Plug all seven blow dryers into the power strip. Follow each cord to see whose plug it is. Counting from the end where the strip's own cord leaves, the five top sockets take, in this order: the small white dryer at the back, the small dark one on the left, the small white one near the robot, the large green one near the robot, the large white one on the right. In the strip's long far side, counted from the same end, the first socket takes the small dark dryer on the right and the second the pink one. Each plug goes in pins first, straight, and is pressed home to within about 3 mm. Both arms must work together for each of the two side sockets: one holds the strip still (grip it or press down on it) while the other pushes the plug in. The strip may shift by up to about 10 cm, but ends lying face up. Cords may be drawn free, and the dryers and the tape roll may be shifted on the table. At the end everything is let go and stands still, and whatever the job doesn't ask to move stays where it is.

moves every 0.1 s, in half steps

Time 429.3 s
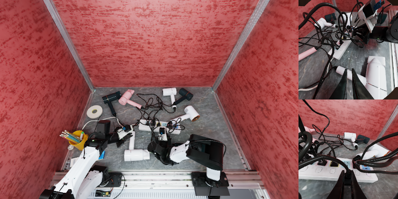C552 R529703342519519596596477486015 L477691323575554539540510409013

R487482506505500515490
R488486504504500512490
R490490503502500508490
R492494502
R496496502
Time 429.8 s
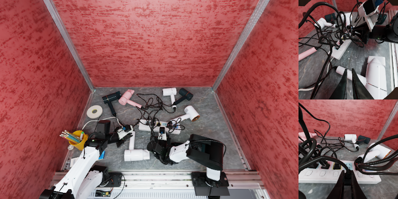C552 R527701343518518597597484485015 L477691323575554539540510409013

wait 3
R502500504
R501500506
R503500510502498499490
R502502513
R505504513
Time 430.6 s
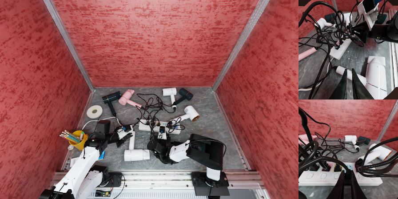C552 R527699344518516597598487484015 L477691323575554539540510409013

R506512513500496496490
R509518513497494495490
R509522513497494495490
R510522515497494495490
R510522515499494494490
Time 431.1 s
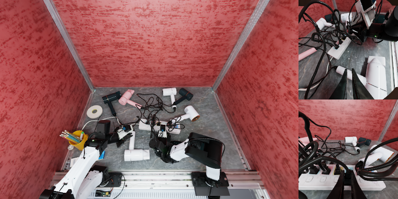C552 R527699346517515597598489484015 L477691323575554539540510409013

R511524517499494494490
R511522517498494492490
R512522519498494492490
R512520519499494494490
R512522519499494494490
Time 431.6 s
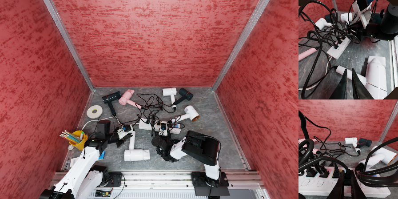C552 R528699350517513598598490484015 L477691323575554539540510409013

R512522519499494494490
R510520515497494495490
R510520515497494495490
R510522515497492495490
R509522518498492492490
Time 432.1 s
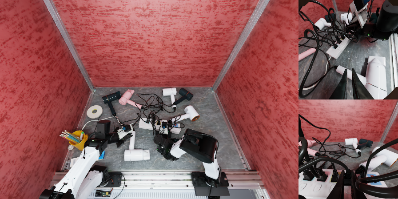C552 R529699353516512598598492485015 L477691323575554539540510409013

R508522512498494492490
R507520505496494493490
R504520500496494491490
R504524498495492489490
R504524498494492487490
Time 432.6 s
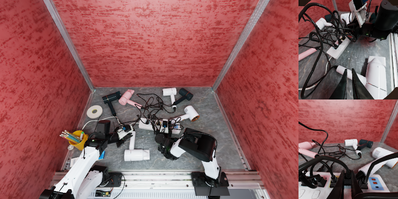C552 R529699355516510598599494485015 L477691323575554539540510409013

R504526498494492487490
R504526498494494487490
R504522498495496489490
R502514499496498491490
R502508499
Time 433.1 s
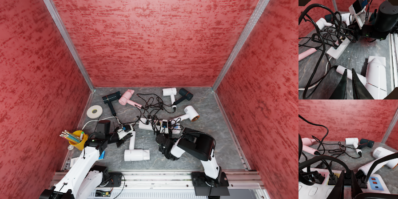C552 R529701355514511598599490488015 L477691323575554539540510409013

R502506499
R502506499
R502504499
R502504499
R502504499
hold
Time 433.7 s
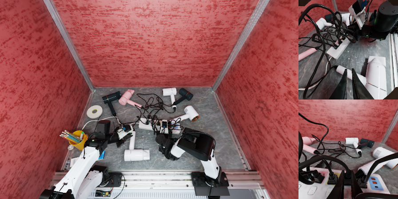C552 R529702354514512598599488488015 L477691323575554539540510409013

hold
hold
hold
hold
hold
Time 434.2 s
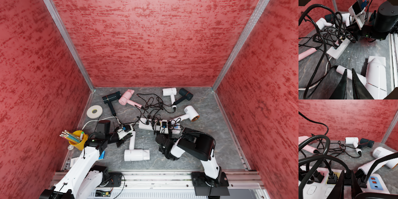C552 R530702354514512598598487488015 L477691323575554539540510409013

hold
hold
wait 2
R501500502502502504490
R501500502504502503490
R502500504506504504490
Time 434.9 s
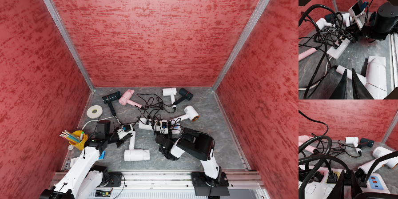C552 R530703354514512598598487488015 L477691323575554539540510409013

R500496504509504504490
R501492506512506505490
R499492507512506505490
R499492507508506503490
R498492505505504502490
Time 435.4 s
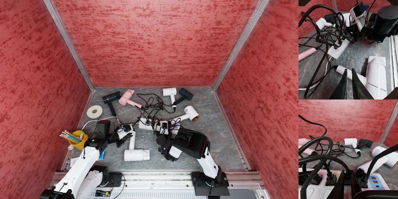C552 R530703355516508598598490484015 L477691323575554539540510409013

R498492505
R498492505
R497492504
R497494504
R496496502
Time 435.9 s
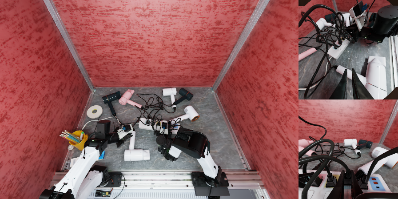C552 R530703355517507598598490484015 L477691323575554539540510409013

hold
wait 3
R500502500
R500504500
R500506500
R498508501499498498490
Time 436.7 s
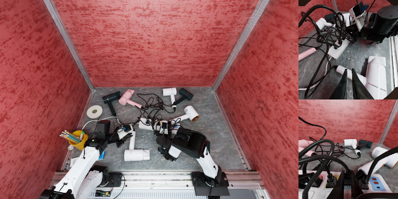C552 R530703355517506598598491483015 L477691323575554539540510409013

R498508501
R498508501
R498508501496498497490
R497510499
R497510499
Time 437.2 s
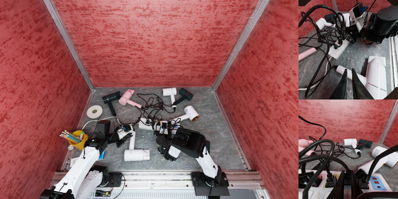C552 R530704355518506598598490483015 L477691323575554539540510409013

R497512499497498495490
R497514499497498495490
R497516499496498496490
R497512499
R497508499
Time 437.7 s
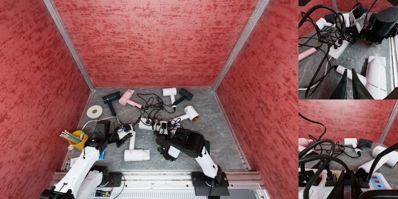C552 R530705355518507598598489483015 L477691323575554539540510409013

R497508499
R497508499
R497508499
R497506499
R497506499
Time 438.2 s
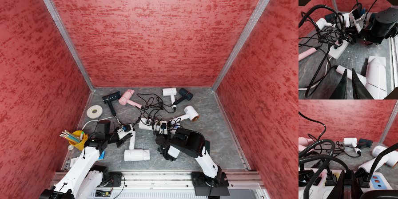C552 R530705356518507598598489483015 L477691323575554539540510409013

R499504498
hold
hold
hold
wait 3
R504520498487500491490
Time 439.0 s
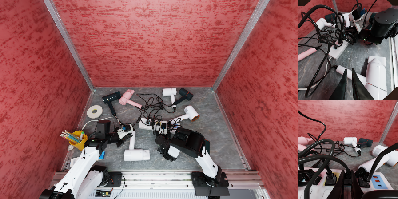C552 R530706356518508598598489483015 L477691323575554539540510409013

R508538498474500484490
R508536498476500483490
R507536496480500483490
R514566488474496471490
R521592480468492458490
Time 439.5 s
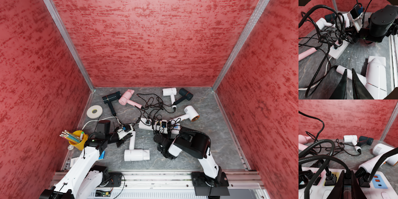C552 R530706356518513597598489483015 L477691323575554539540510409013

R521590480467492456490
R530616471459490445490
R540644464448486432490
R540642464451486433490
R540640464451486433490
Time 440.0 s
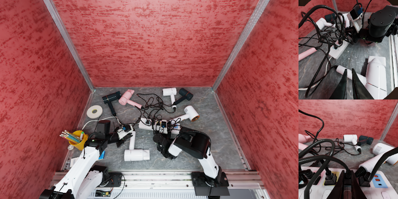C552 R530707356519514597598488483015 L477691323575554539540510409013

R538638465452486435490
R537632466452486437490
R549658455442482424490
R551658454442482424490
R549656455442482424490
R547656456443482426490
R547656456443482426490
R547656456443482426490
R547656456443482426490
R547656456442482424490
R547656456443482426490
R547656456443482426490
R547656456443482426490
R547656456443482426490
R547656456443482426490
R547656456443482426490
R500500500500500500490
hold
R504508498
R503510496497498495490
R503510496497498495514
R503510496497498495507
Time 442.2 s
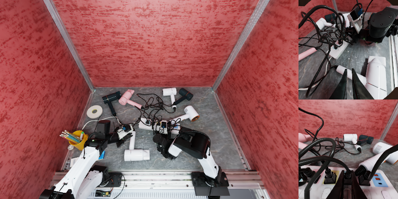C552 R530708356518515597598488484020 L477691323575554539540510409013

R504510498497498495506
R502506499
hold
hold
hold
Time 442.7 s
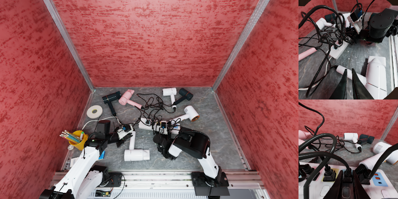C552 R530709355517516597598486485022 L477691323575554539540510409013

R496494479
R493488459
R494484445
R494478443
R499476462502506504500
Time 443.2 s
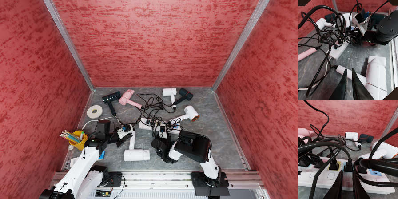C552 R528709348516516597598484486022 L477691323575554539540510409013

R502480468502506504500
R503484470502506504500
R502480472503506505500
R504476476504506507500
R505474479505508506500
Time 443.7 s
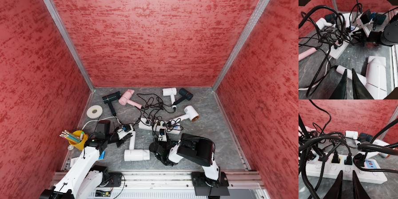C552 R528709344516518597597482487022 L477691323575554539540510409013

R504472480506506508500
R502474486506506508500
R500472487506506508500
R502470486506506508500
R499470485508506507500
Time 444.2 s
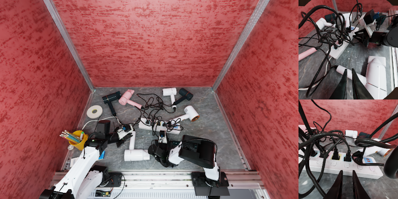C552 R528709340517519597597481487022 L477691323575554539540510409013

R497468490509506509500
R497470495509506509500
R497470499507506510500
R497468499507506510500
R496468500508506512500
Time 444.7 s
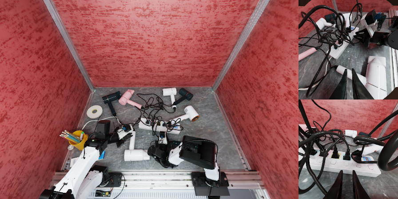C552 R528709339517519597597481486022 L477691323575554539540510409013

R494466501510506511500
R496472500509504509500
R497484499504504504500
R500492500
hold
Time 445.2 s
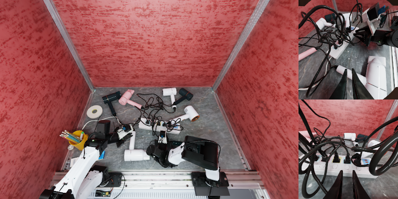C552 R528705339519516597598486483022 L477691323575554539540510409013

hold
hold
hold
R499496494496496502500
R497492490494492505500
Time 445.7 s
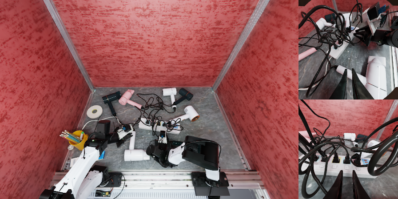C552 R528705339519516597597485483022 L477691323575554539540510409013

R495486485490490507500
R495490482486488507500
R496498479482486505500
R498502479479486504500
R497500477475486504500
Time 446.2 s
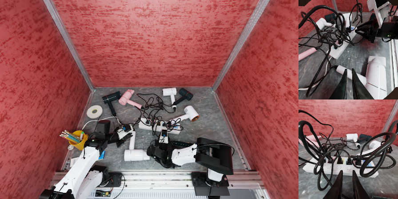C552 R526698336513521597599493488022 L477691323575554539540510409013

R497498477472486503500
R496484475469484500500
R494474474466482499500
R494458470458478497500
R494448465452476493500
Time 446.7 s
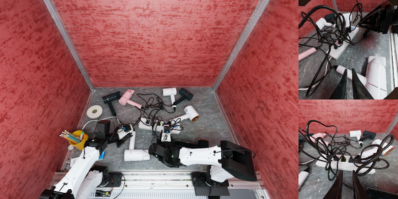C552 R525688333503536593600498498022 L477691323575554539540510409013

R495440460446474491500
R501442457442474487500
R509478464453480483500
R512514471466486481500
R517542480477492480500
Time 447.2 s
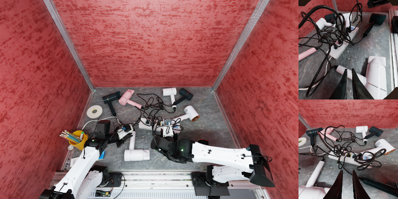C552 R523675328493554584600499510022 L477691323575554539540510409013

R511540490482496487500
R504530496487498493500
R501524497490498494500
R499520498493498495500
R497514499
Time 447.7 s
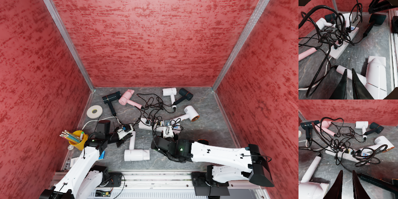C552 R524679326494560580599495511022 L477691323575554539540510409013

R498508501
hold
hold
hold
hold
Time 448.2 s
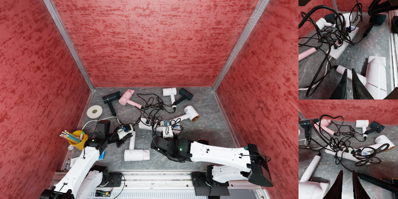C552 R524680326494560579599494511022 L477691323575554539540510409013

hold
hold
hold
hold
hold
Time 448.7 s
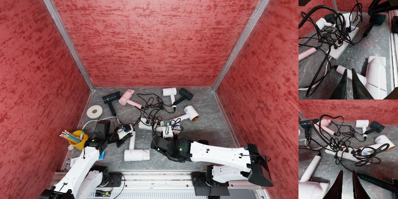C552 R524680326494560580599494511022 L477691323575554539540510409013

hold
hold
hold
hold
hold
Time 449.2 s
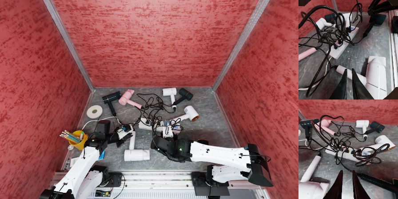C552 R524680326494560580599495511022 L477691323575554539540510409013

done
